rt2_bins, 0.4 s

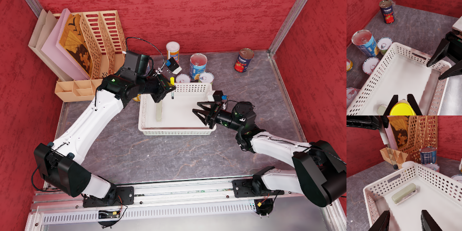R 296 -73 172, 55 82 -16, 80 -57 -19, 35. L 338 26 268, 35 -72 -60, -91 -41 -4, 12. Camera -81 43 853, 46 -2 -89, -6 -100 -1

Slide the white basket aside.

0 127 133 121 120 165 118 90 138 162 131 127 128 155 255
